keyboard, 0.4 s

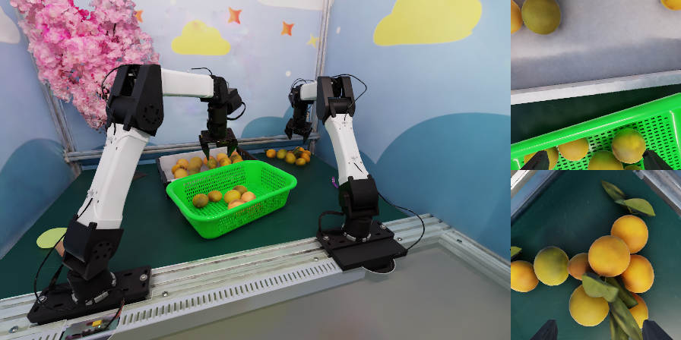R 199 307 1052, 8 89 46, 89 14 -43, 61. L -129 281 761, -10 94 32, 94 -2 35, 72. Camera 432, 0 40 91, 100 0 0

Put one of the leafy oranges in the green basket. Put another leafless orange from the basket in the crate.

R> d9 w2 e1 x1 L> d47 f6 s32 e8 j6
